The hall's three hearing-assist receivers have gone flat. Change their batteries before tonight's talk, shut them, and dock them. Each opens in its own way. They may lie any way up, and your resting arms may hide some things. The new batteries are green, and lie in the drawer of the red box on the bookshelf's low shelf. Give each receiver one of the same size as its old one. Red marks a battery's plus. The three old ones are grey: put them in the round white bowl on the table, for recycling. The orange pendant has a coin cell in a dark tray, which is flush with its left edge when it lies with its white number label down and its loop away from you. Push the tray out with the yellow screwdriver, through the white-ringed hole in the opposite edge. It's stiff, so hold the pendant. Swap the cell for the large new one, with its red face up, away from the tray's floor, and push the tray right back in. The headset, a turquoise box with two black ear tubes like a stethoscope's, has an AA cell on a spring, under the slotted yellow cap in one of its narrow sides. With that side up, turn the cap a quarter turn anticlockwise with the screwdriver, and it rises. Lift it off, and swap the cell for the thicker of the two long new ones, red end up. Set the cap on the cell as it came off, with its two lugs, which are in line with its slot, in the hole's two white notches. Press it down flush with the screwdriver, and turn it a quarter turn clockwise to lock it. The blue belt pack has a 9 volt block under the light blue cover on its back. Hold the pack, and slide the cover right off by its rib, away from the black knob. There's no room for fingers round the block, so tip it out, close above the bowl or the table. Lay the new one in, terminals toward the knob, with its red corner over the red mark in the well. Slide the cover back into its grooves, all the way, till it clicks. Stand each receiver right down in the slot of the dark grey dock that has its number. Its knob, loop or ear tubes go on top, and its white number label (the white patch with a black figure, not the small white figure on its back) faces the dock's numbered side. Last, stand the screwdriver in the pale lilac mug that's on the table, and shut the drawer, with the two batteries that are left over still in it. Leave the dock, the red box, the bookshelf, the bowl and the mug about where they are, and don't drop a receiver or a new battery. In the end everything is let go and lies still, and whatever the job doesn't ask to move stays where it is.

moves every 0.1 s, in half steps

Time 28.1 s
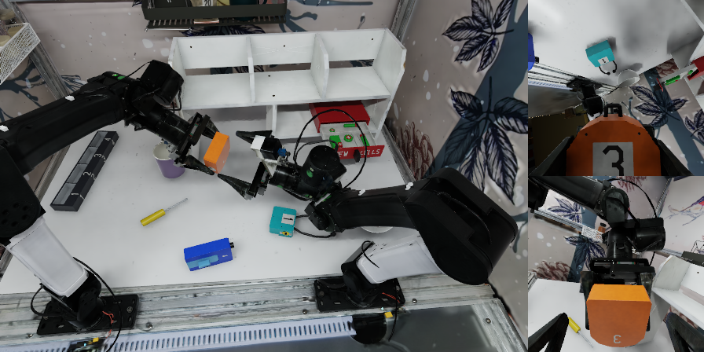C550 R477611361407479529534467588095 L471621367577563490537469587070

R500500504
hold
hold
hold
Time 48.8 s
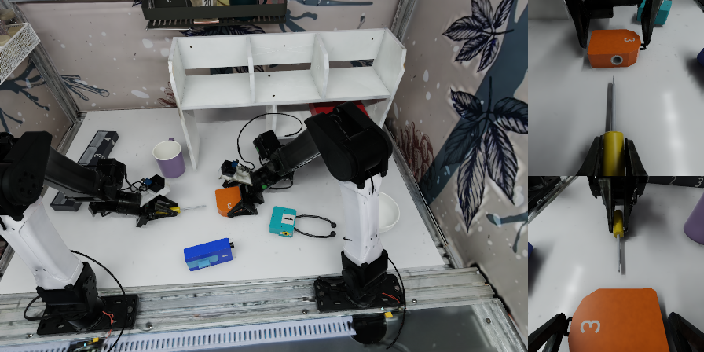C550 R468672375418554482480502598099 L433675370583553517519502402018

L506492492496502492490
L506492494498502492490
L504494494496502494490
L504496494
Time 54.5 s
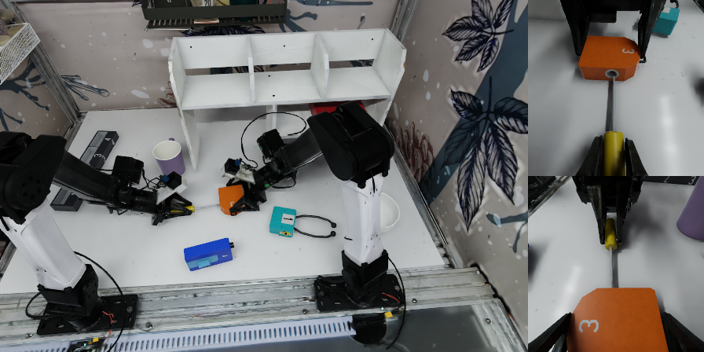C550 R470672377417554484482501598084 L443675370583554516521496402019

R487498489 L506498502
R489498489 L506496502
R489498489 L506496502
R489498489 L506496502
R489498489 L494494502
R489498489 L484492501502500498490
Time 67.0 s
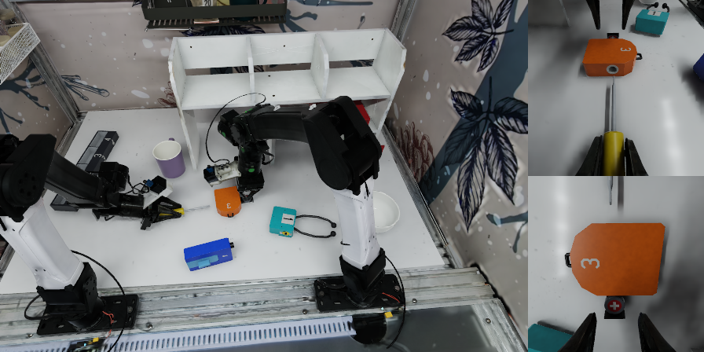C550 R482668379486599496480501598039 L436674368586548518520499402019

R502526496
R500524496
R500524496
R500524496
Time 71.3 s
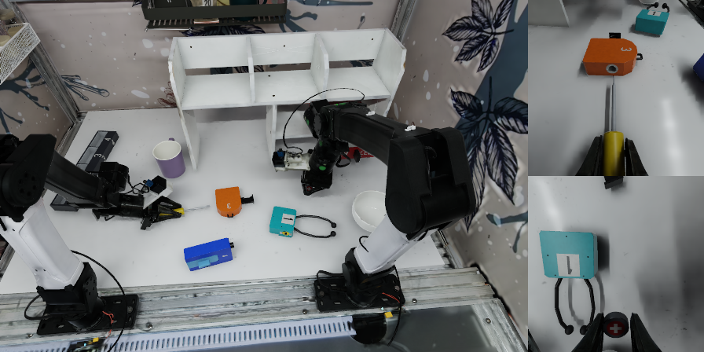C550 R526656372480598504519500598023 L436674368586548518520499402019

R580466474500514504500
R580466472500514504500
R580472470500512504500
R580476468500512504500
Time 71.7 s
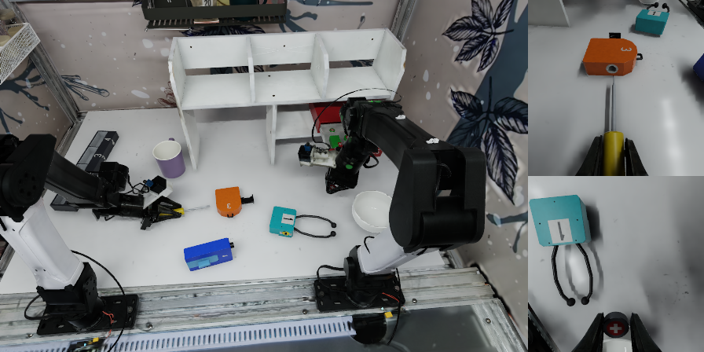C550 R540652369479598507532500595023 L436674368586548518520499402019

R574480466500510504500
R572492464500508504500
R570502462500504504500
R566508464502504504500
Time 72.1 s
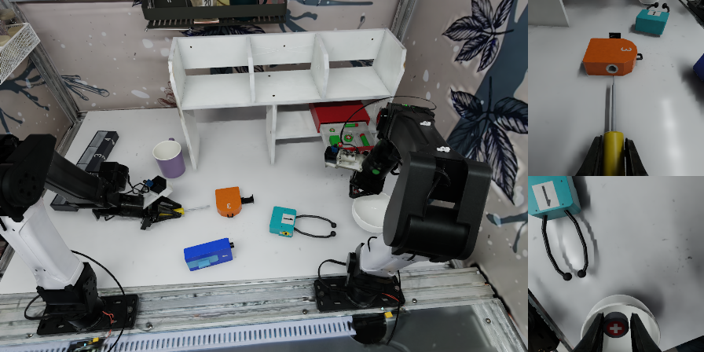C550 R553652366479597508541501591023 L436674368586548518520499402019

R541502474
R531502478504496502500
R525502481504494502500
R527504481504498502500
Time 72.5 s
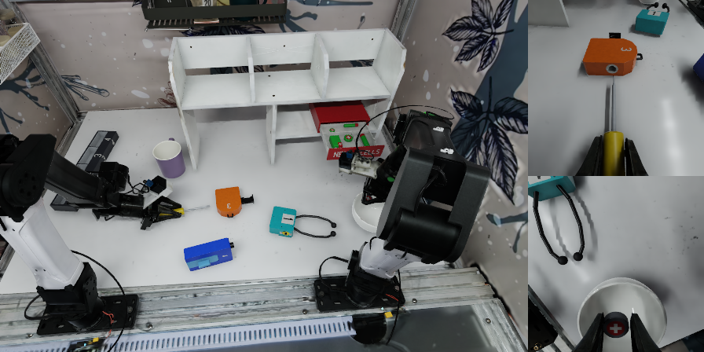C550 R560654362477597509544502590023 L436674368586548518520499402019

R525502485
R519500489502498500500
R516500493
R514502493
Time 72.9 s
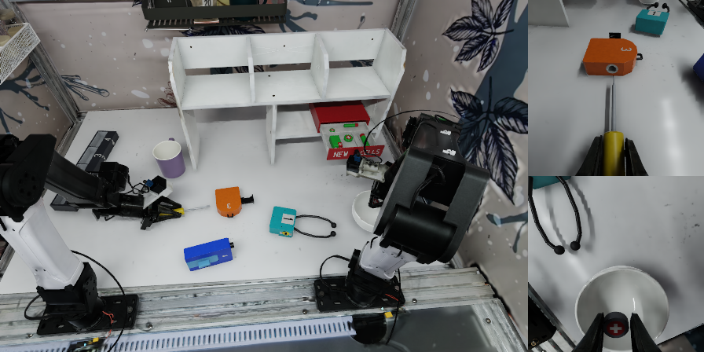C550 R565655360477597510545502589023 L436674368586548518520499402019

R514504493502498500500
R514504493
R514502493502500500500
R508500496
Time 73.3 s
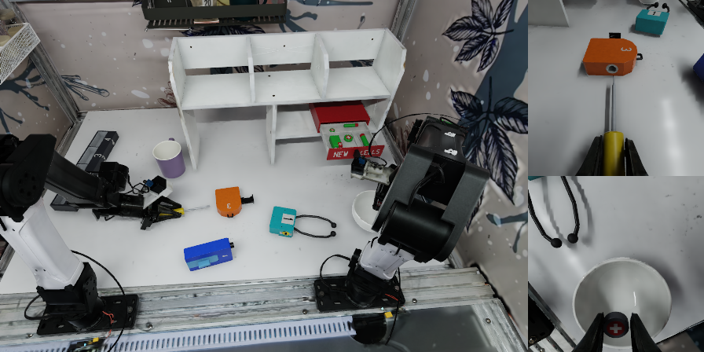C550 R567656359478597510546501589023 L436674368586548518520499402019

R504500498
hold
hold
hold
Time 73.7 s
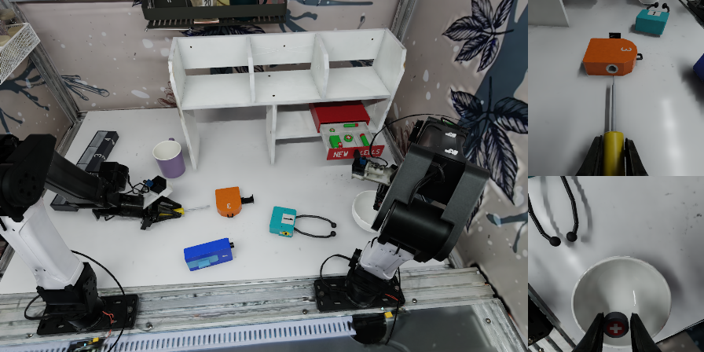C550 R568657359478597510546501589023 L436674368586548518520499402019

hold
R502526502
R504556506
R506560508
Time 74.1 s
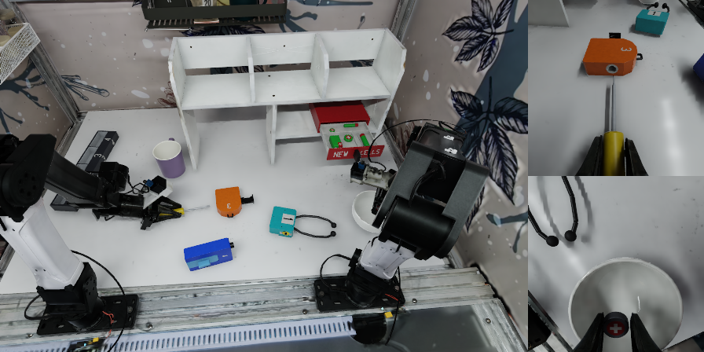C550 R567660358476597509546503589023 L436674368586548518520499402019

R509548513
R513534519508500496500
R509532515506500496500
R507534510
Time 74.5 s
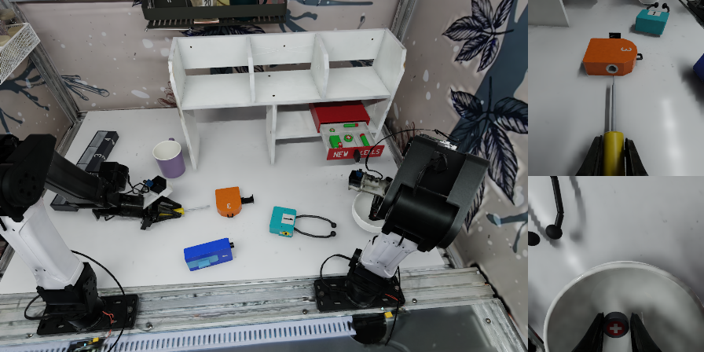C550 R568669359476597509546503589023 L436674368586548518520499402019

R506522508
R506510508
R506502508504500496514
R504500506502500498514
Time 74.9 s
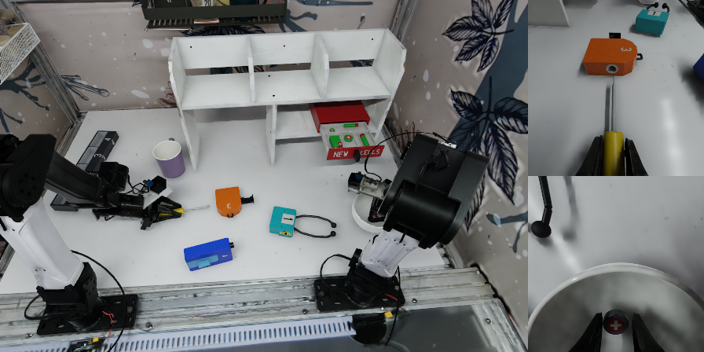C550 R568671359476597510546502589027 L436674368586548518520499402019

R502500502502500498510
hold
hold
hold
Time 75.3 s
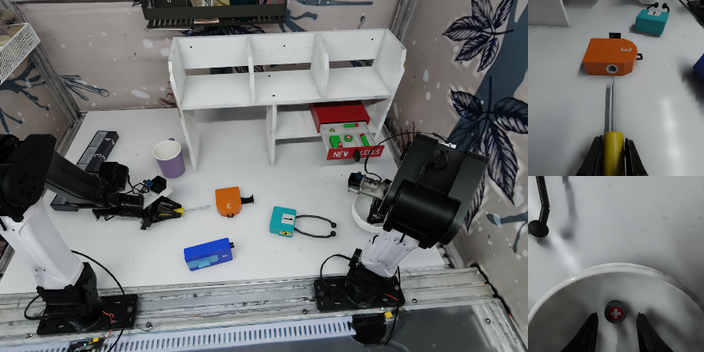C550 R568671360477597510546501589036 L436674368586548518520499402019

R500484500
R500470502
R498456502
R500444504500498500500
R500440502
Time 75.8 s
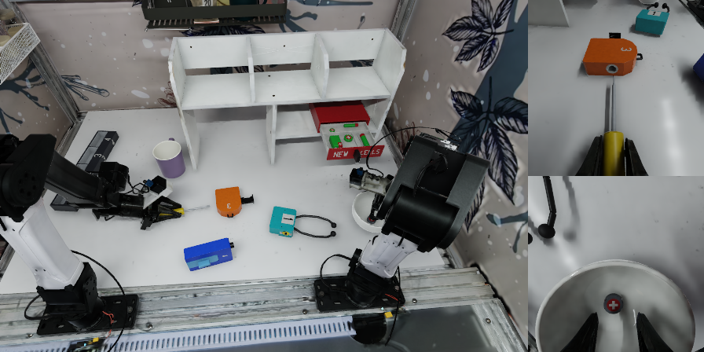C550 R569666361477597511546500589036 L436674368586548518520499402019

R496442498
R489422513504494498500
R484400533508490496500
R479382555516484495506
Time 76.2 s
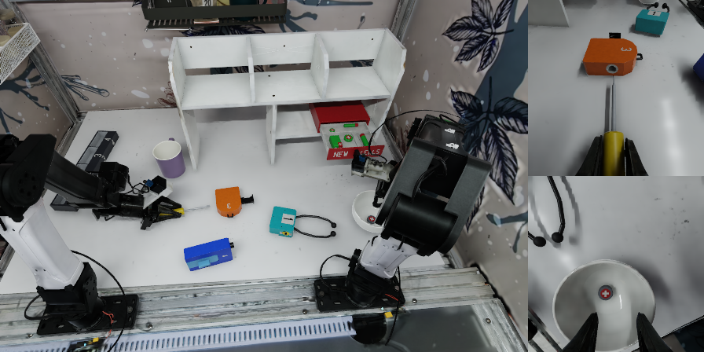C550 R569657363479597513543497590036 L436674368586548518520499402019

R475380563518482495506
R471386562516484497500
R469390562514484497500
R470394564514484499500
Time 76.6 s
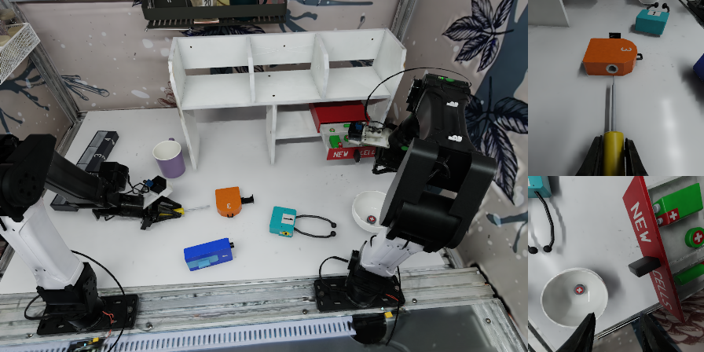C550 R566635378482595525530481594041 L436674368586548518520499402019

R472398565514484497500
R470410566512484497500
R468422568512482497500
R466468570504480498500
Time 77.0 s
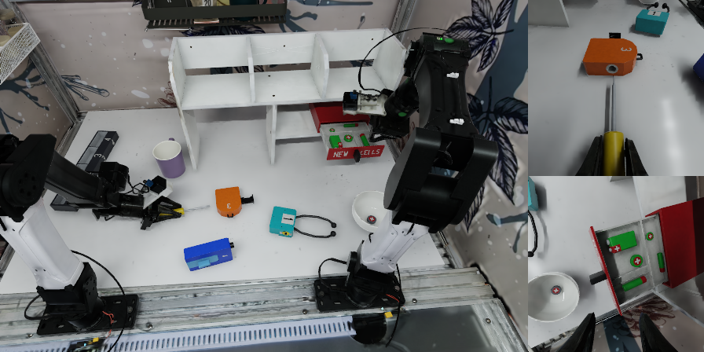C550 R562622389482593532520471594041 L436674368586548518520499402019

R466504570500480498500
R473520553498484500500
R475530553498484498500
R481528557502484496500
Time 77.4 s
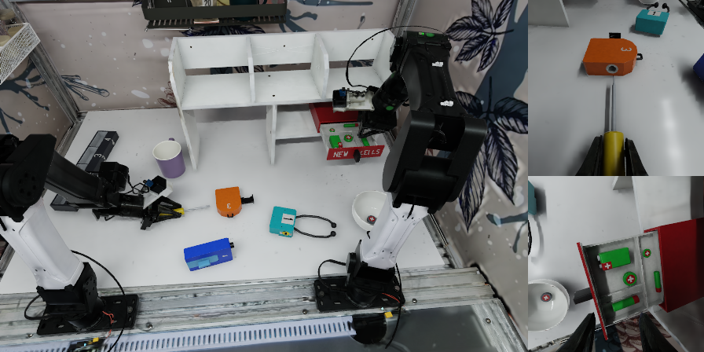C550 R557626397478594526511476596041 L436674368586548518520499402019

R479528561504484496500
R483526557504486496500
R490524543502490496500
R494518536500494494500
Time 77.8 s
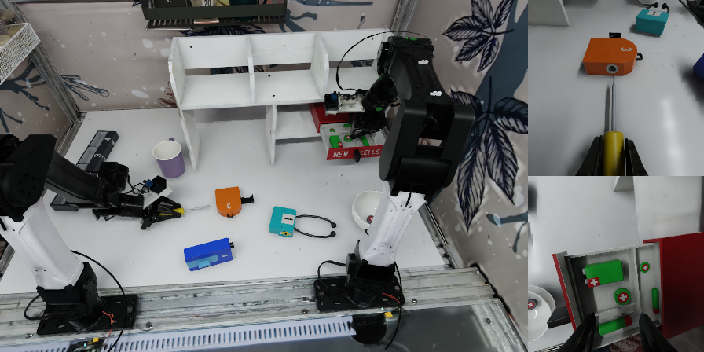C550 R555632402477595523505478597041 L436674368586548518520499402019

R496516528498496494500
R499512524498496494500
R501510518498498494500
R501510516498498494500
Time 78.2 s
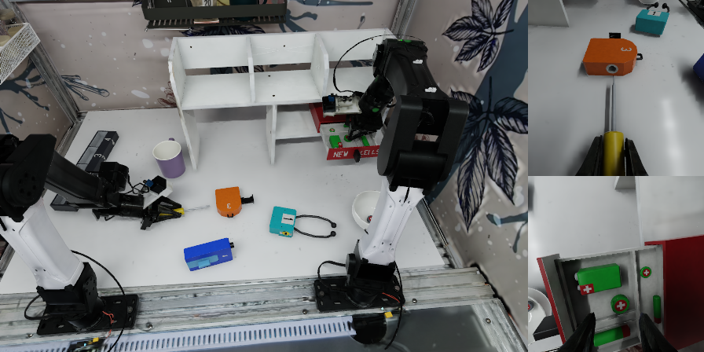C550 R554635404477595519504481598041 L436674368586548518520499402019

R501512514496498494500
R501514514494498494500
R501516514494498494500
R501510510496498494500
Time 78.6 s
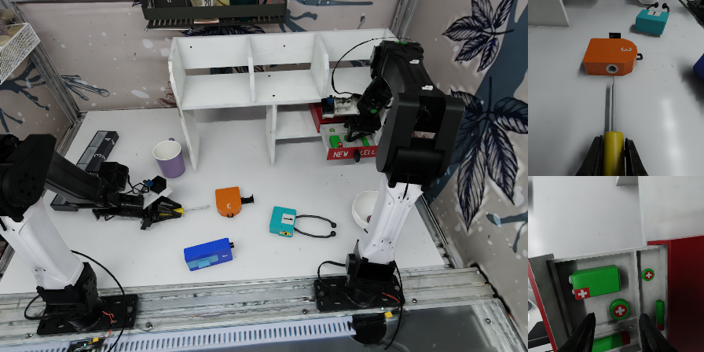C550 R554638405477596517503484599041 L436674368586548518520499402019

R502504508
R500498506
R500498506
R500498506
R500498506
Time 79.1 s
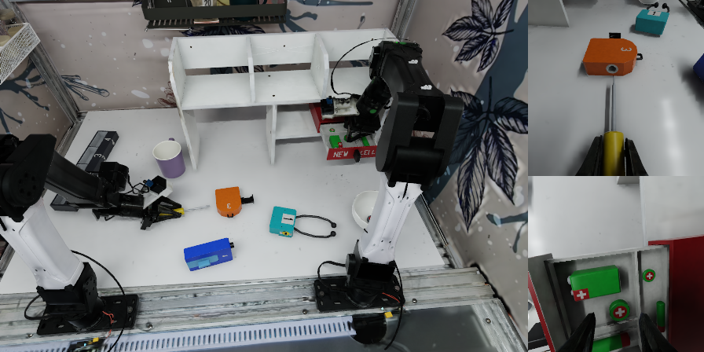C550 R554638405478596516503484599041 L436674368586548518520499402019

R500498506
hold
hold
hold
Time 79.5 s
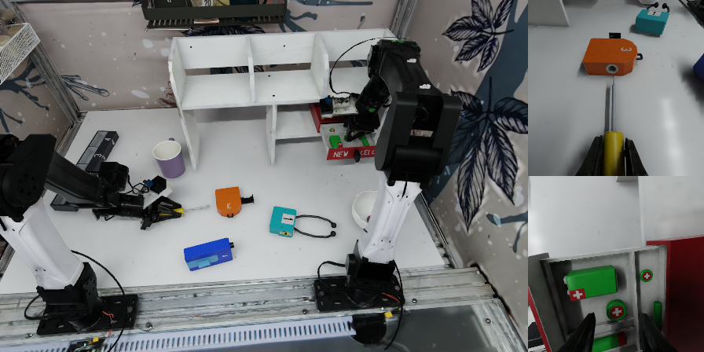C550 R554638406479597516502484599041 L436674368586548518520499402019

hold
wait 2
R508508498496504500500
R514514497494506500500
R518520495492506500500
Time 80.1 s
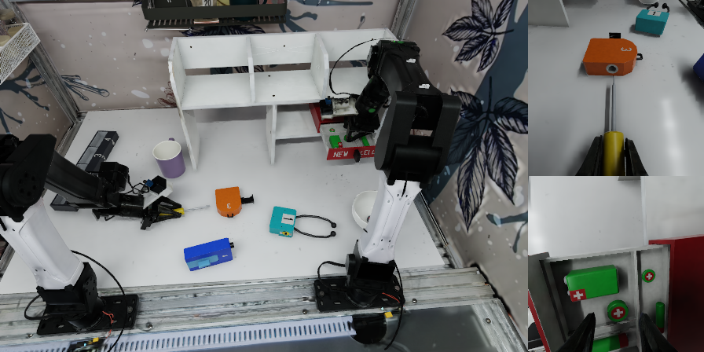C550 R554639406480597515502485599041 L436674368586548518520499402019

R518514495494506500500
R512514495494504500500
R508514496494504500500
R506516496492504500500
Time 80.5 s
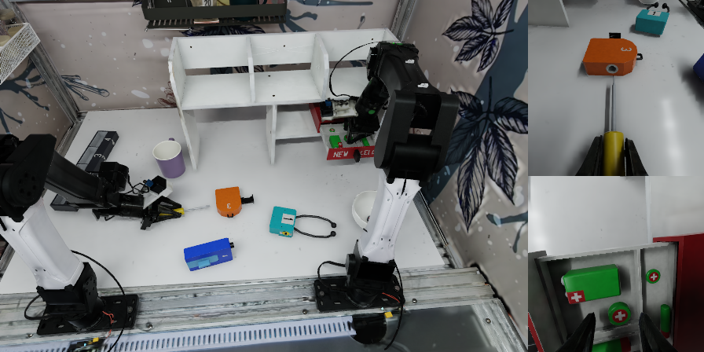C550 R555641406480597512502488599041 L436674368586548518520499402019

R506518496490504499500
R508516496492504500500
R508514498492504500500
R508508496494504500500
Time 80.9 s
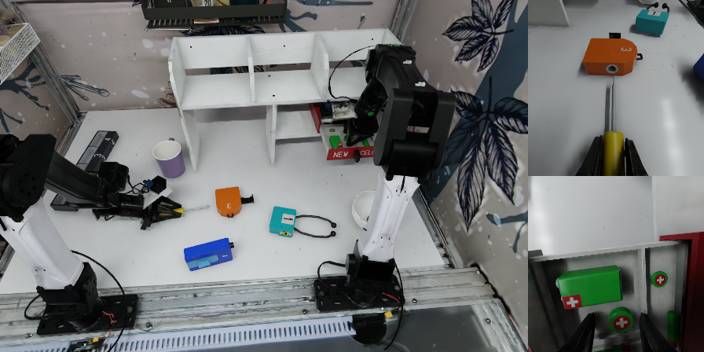C550 R555643406480598509502491600041 L436674368586548518520499402019

R508506496496504500500
R508506496
R508506496
R508506496
R506506496
R506506496
R504506496
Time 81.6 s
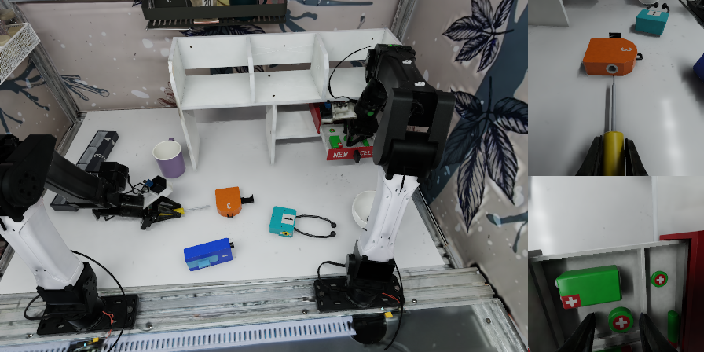C550 R555643406480598508502492600041 L436674368586548518520499402019

R502506496
R502506496
R502506498
R502504498
R502504498
R502504498
R502504498
R502504498
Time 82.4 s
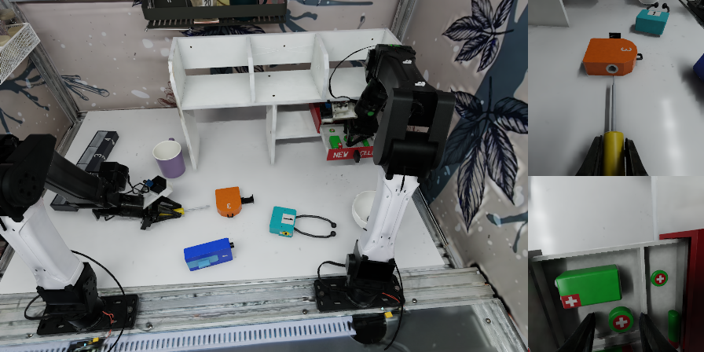C550 R555643406480598508503492600041 L436674368586548518520499402019

R502504498
R502504498
R502504498
R504504494
R507502490498502500500
R507502490498502500476
R504502492498500498476
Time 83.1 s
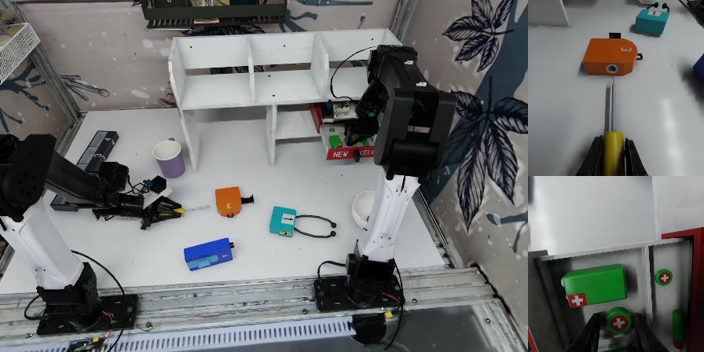C550 R555643405478597508504493600031 L436674368586548518520499402019

R504502496500500498487
R504500500500500496495
R504500500500500496494
R504500500500500496495
R504500500500500496505
R504500500
R504500500
R504500500
R504500500
R504500500
R504500500
R504500500
R508486500506500496500
R510472503512500497500
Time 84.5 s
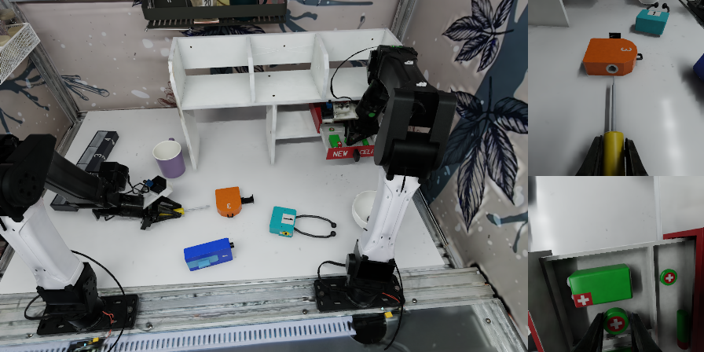C550 R555643405478597507505494600024 L436674368586548518520499402019

R512456503518500497500
R512440503524498499500
R504422500532498500500
R502408500538496498500
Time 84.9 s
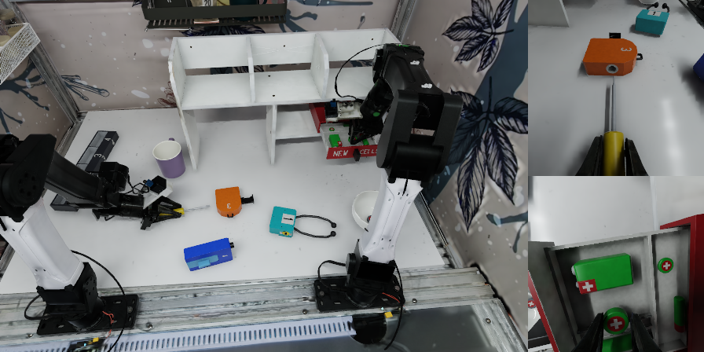C550 R557641404479597511506491599024 L436674368586548518520499402019

R482418497534496500500
R462434500528492502500
R434454496522494503500
R410462493520494503500
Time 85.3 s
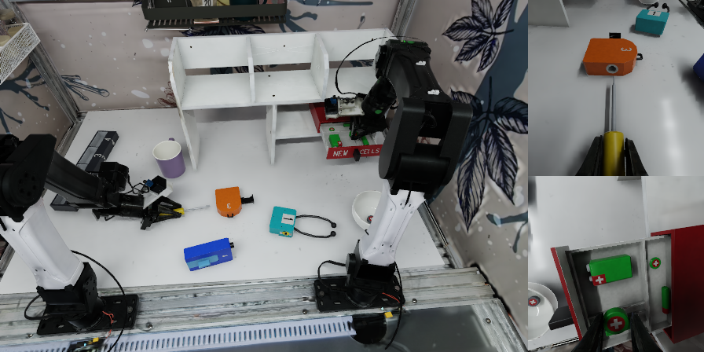C550 R554635401480596519505482598024 L436674368586548518520499402019

R400458491520496505500
R404450495522500505500
R408450499522502507500
R412456501520504507500
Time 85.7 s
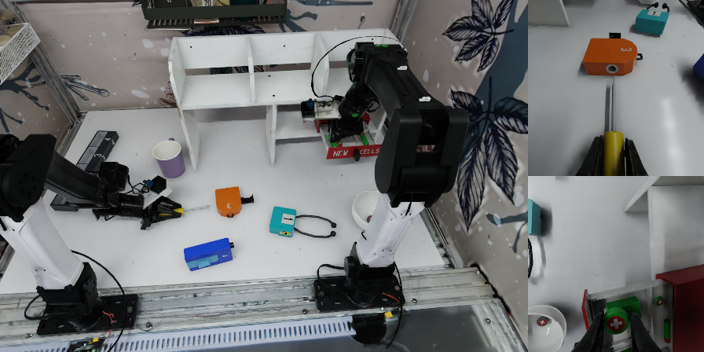C550 R539634398478595521503480598024 L436674368586548518520499402019

R410470497516502509500
R410478493514500507500
R418482492514500507500
R420490490512498507500
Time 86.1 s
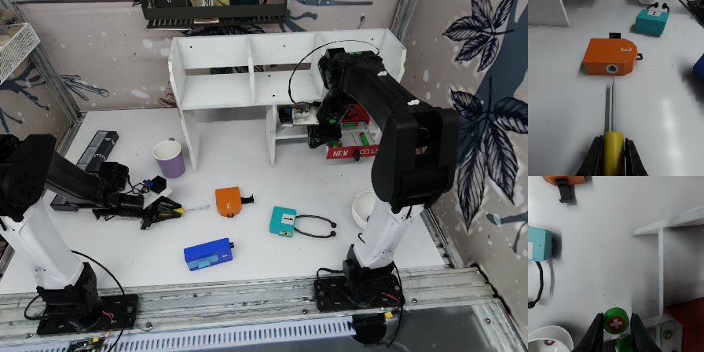C550 R526636395477596518501481598024 L436674368586548518520499402019

R424500490512496505500
R427504488512494505500
R425508488510494505500
R424510490510494505500
